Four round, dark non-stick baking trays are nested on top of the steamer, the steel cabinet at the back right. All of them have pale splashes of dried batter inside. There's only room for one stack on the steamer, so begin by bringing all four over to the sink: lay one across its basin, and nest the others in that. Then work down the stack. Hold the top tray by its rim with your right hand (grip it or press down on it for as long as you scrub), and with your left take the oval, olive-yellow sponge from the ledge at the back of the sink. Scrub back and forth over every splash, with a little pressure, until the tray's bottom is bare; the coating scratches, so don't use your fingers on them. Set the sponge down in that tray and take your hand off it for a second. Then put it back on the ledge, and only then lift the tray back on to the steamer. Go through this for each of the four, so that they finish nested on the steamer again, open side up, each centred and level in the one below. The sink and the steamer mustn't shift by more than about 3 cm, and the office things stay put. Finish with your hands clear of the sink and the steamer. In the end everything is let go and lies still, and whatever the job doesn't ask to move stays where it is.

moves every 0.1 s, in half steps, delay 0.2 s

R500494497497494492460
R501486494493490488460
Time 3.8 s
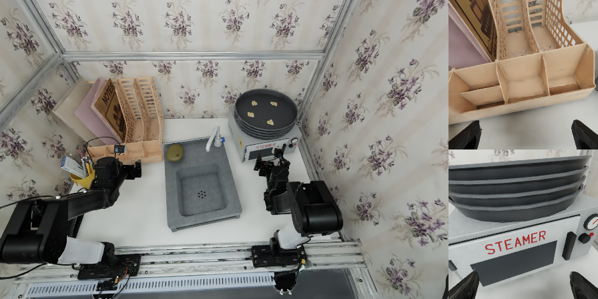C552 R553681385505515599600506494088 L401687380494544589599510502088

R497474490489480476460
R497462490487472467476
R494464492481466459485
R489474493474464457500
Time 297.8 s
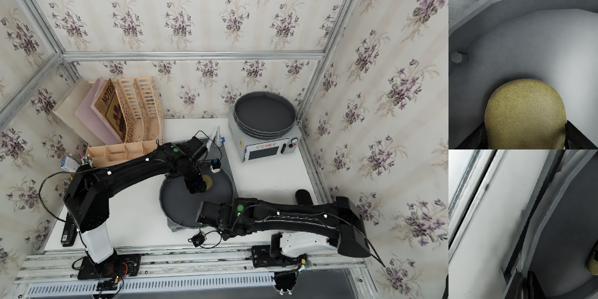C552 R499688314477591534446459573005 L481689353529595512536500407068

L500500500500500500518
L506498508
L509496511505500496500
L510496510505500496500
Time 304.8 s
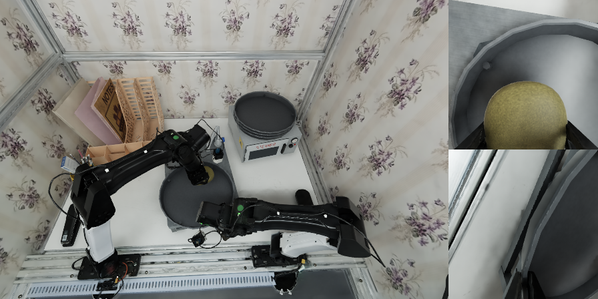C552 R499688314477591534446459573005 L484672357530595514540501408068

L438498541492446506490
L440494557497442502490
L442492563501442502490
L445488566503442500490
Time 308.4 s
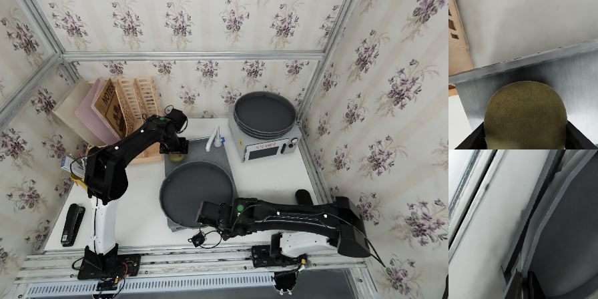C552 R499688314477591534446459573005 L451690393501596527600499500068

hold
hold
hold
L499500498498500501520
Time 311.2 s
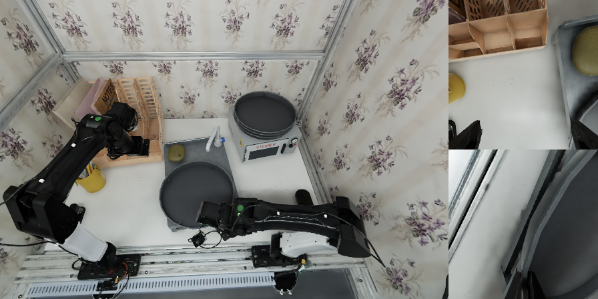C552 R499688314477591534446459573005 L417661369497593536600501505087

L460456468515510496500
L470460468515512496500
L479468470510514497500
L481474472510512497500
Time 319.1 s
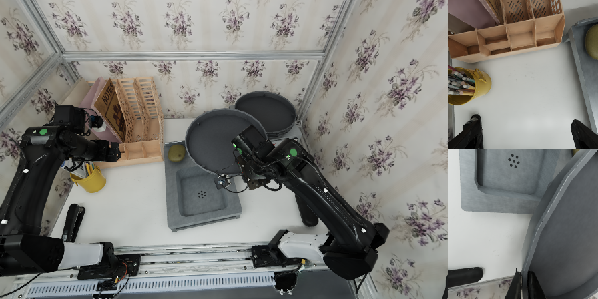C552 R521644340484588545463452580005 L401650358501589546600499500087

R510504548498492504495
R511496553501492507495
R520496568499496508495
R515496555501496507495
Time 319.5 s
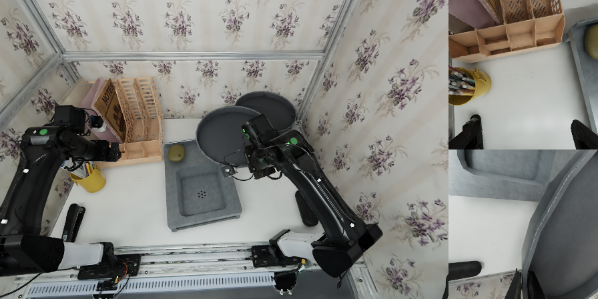C552 R529645350489589544467455583005 L401650358501589546600499500087

R510498555502494509495
R511496557502494509495
R518494569502496509495
R514496557502496509495
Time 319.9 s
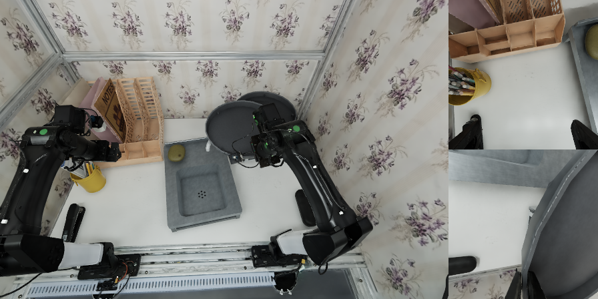C552 R535645360492590543471456585005 L401650358501589546600499500087

R511496557502494509495
R514496557502494509495
R521494570502498509495
R515498555502498509495
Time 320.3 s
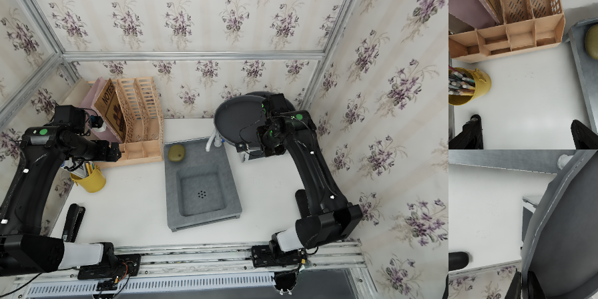C552 R541645370494590544475456586005 L401650358501589546600499500087

R513500556502498509495
R515498559502496509495
R522496571500498510495
R516500553499498508495
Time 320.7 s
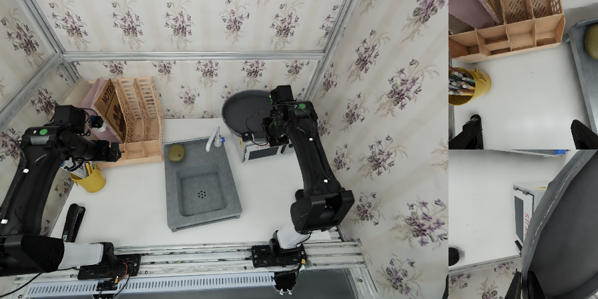C552 R546645379496590544479456587005 L401650358501589546600499500087

R516504551499498508495
R515504549497498510495
R519500556499498508495
R518504549496500508495
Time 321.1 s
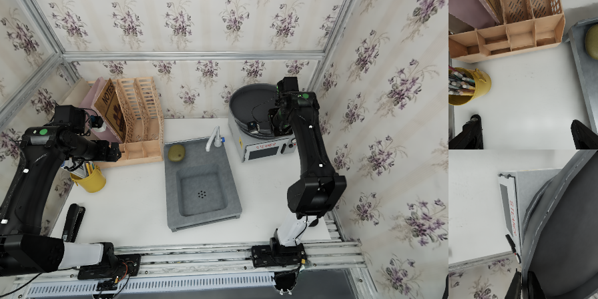C552 R552644391498589546484455588005 L401650358501589546600499500087

R508522529493498508495
R499530516492494509495
R496534508492494509495
R496534511493494508495
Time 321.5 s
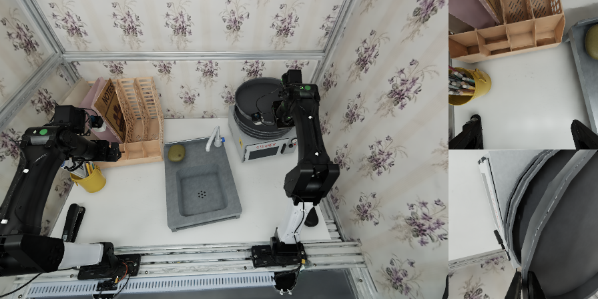C552 R556646397500589545487455588005 L401650358501589546600499500087

R493534511493494508495
R491534512493494508495
R491534512493494508495
R493532513496494508495
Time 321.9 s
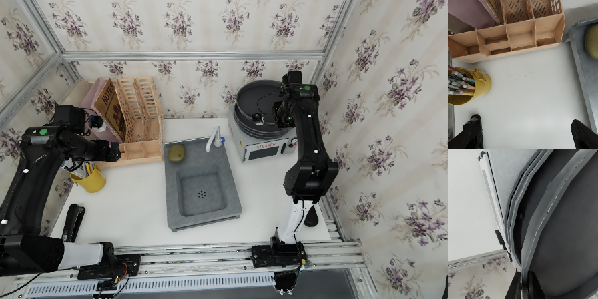C552 R557648399500590543488457589005 L401650358501589546600499500087

R494532512496494508495
R493526511498494507495
R491522507496494508495
R488520507496492508495
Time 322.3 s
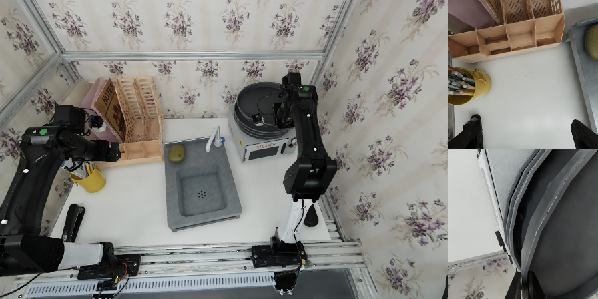C552 R558650400501590543488458590005 L401650358501589546600499500087

R488520504496492508495
R487516503498492507495
R488512501499492508495
R488512501499494508495
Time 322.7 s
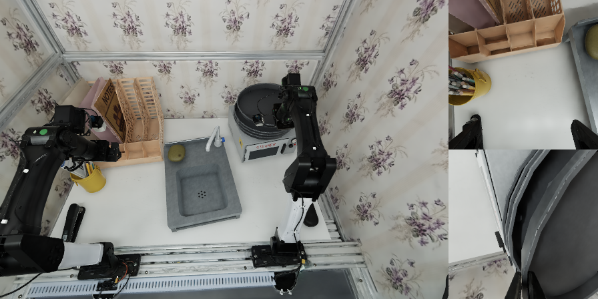C552 R558652400501591542488458590005 L401650358501589546600499500087

R490508500499496506495
R492502499
R494500499
R496498498
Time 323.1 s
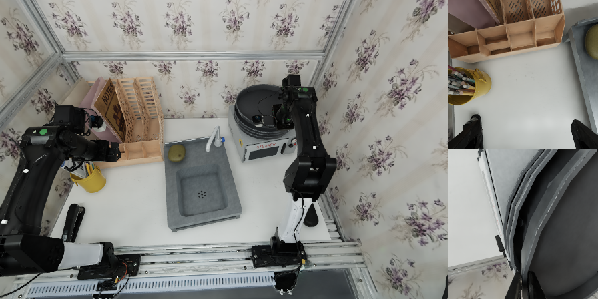C552 R557653401497591541487459590005 L401650358501589546600499500087

R499496498
R499496498
R499496498
R502496499
R502496499
R502496499
R502496499
R502496499
R502496499
R502496499
R502496499
R502496499
R502496499
R502496499
R502496499
R500504497497500500495
R499512496494500499495
R499520496
R499524496
R499528496
R500524497
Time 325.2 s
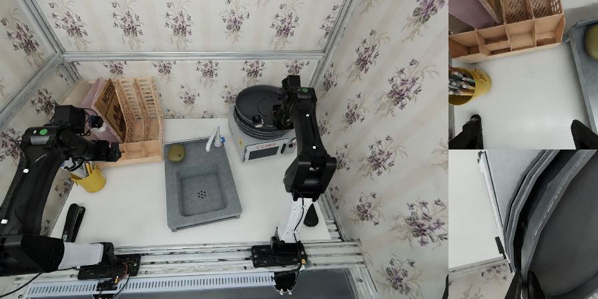C552 R557655400497592540487460591005 L401650358501589546600499500087

R500518500
R499516498
R500512497
R500510497
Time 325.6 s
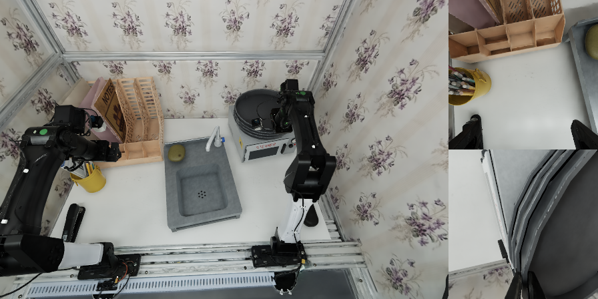C552 R557658400497592540487460591005 L401650358501589546600499500087

R499508496
R499508496
R501508494
R501506494
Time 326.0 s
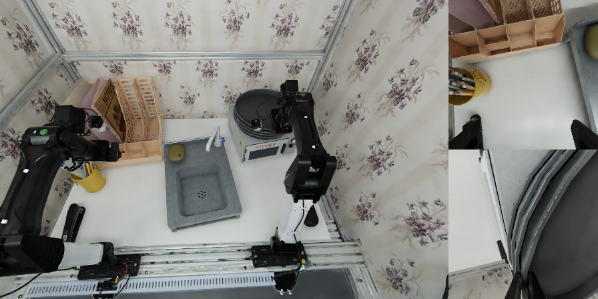C552 R557659401497592540487460591005 L401650358501589546600499500087

R501506494
R501506494
R501506494
R501504494
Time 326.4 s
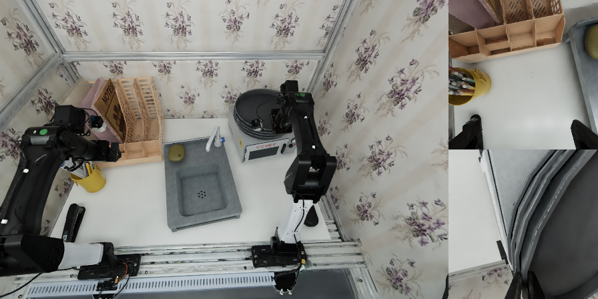C552 R557659401497591540487460591005 L401650358501589546600499500087

R501504494
R501504494
R501504494
R499504496
R499504496
R501504494
R499504496
R499504496
R499504496
R499504496
R499504496
R499504496
R499504496
R499504496
R500504497
R500502497497500500520
R500502497498500501520
R500502500500498500516
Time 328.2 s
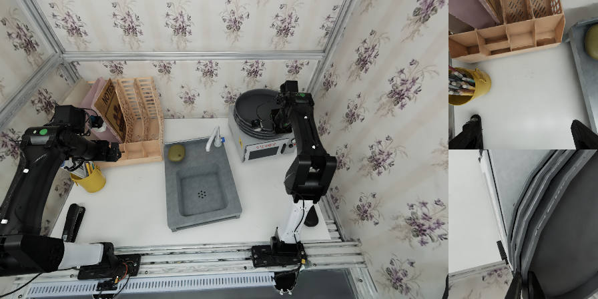C552 R557659400497592539488461591016 L401650358501589546600499500087

R499498508
R499498508
R499498508
R500478500
R500458490
R501434459508498501500
R503418429511498501500
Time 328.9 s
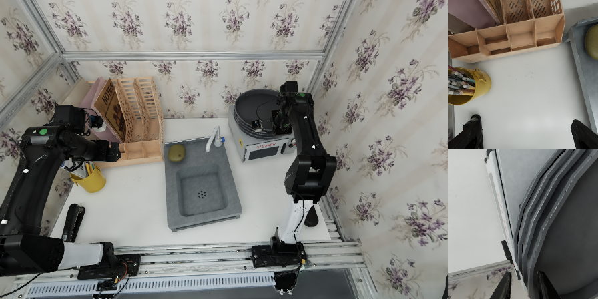C552 R557659399497592538488462592024 L401650358501589546600499500087

R502426408514498502500
R498440400514496502500
R499464417510496503500
R500474429510496503500
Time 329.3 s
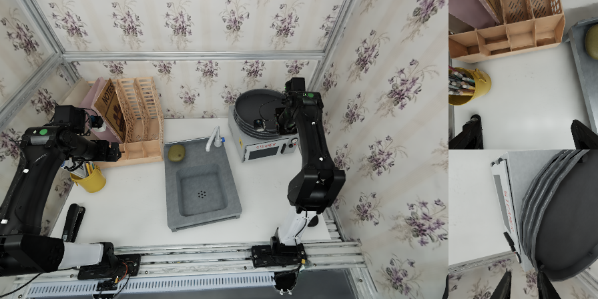C552 R557646387497589546488454588024 L401650358501589546600499500087

R501478436509496505500
R501480439511496504500
R498480461510496503500
R497482470508496504500
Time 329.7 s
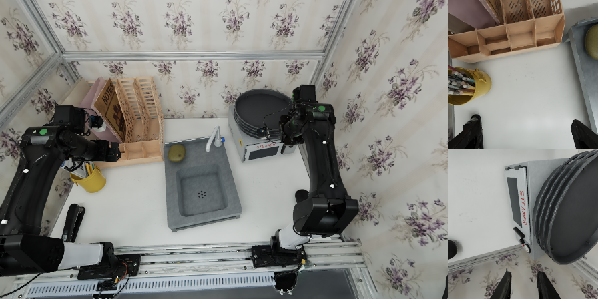C552 R558642374496586551488449585024 L401650358501589546600499500087

R497488477505496504500
R498494474
R498490474504496502500
R497492477
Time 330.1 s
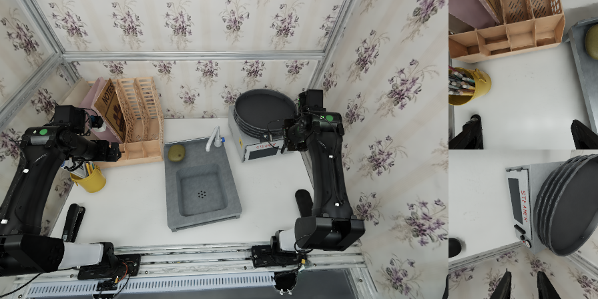C552 R558639369496584555489445583024 L401650358501589546600499500087

R497496480501498502500
R498498481501498502500
R498500484
R499498483
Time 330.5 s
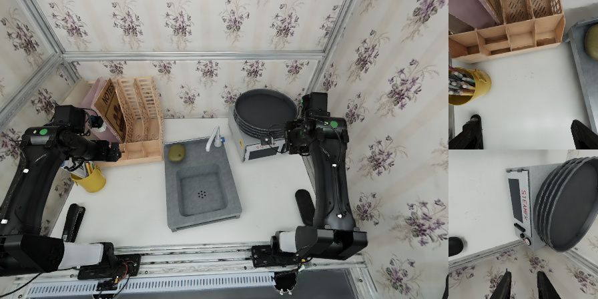C552 R558637366496582557488443581024 L401650358501589546600499500087

R497498487501496502500
R498502491
R498502497
hold
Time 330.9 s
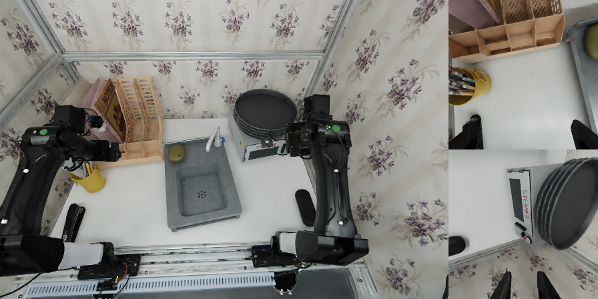C552 R558636363496581558488442581024 L401650358501589546600499500087

R497504502
R497504502
R500504503
R500504503
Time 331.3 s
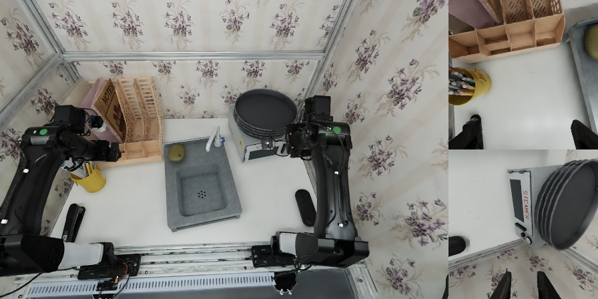C552 R558636363495581558488442580024 L401650358501589546600499500087

R500504503
R500504503
R500504503
R500504503
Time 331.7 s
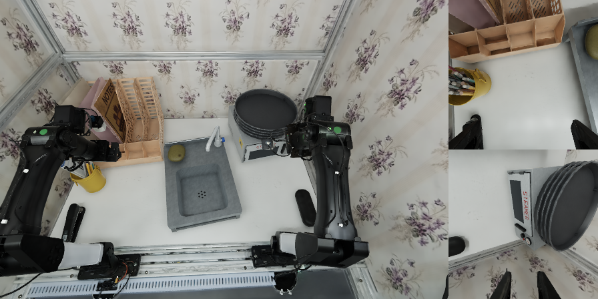C552 R558636363494581558487442580024 L401650358501589546600499500087

hold
hold
hold
hold
hold
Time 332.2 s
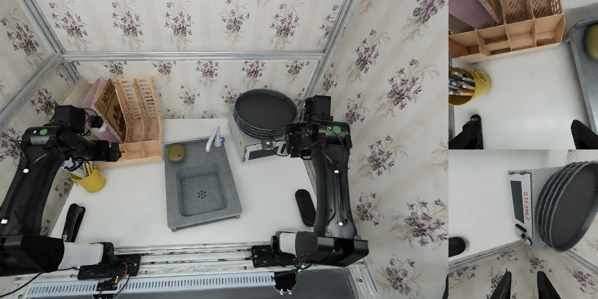C552 R558636363494581558487442581024 L401650358501589546600499500087

hold
hold
hold
hold
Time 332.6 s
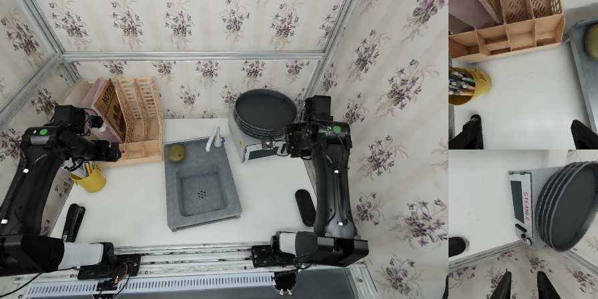C552 R558636363494581558487442581024 L401650358501589546600499500087

hold
hold
hold
hold
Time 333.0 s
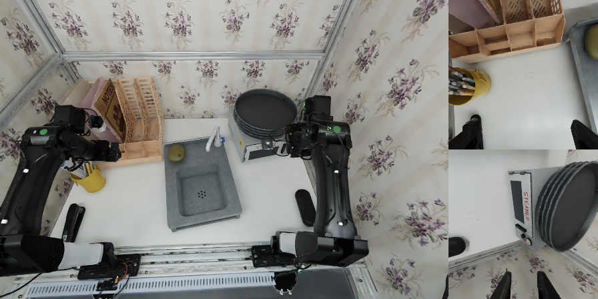C552 R558636363494581558487442581024 L401650358501589546600499500087

hold
hold
hold
hold
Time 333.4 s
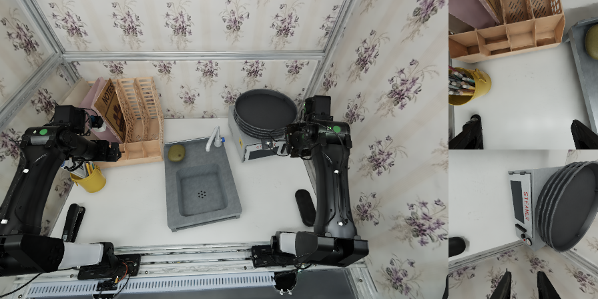C552 R558636363494581558487442581024 L401650358501589546600499500087

done
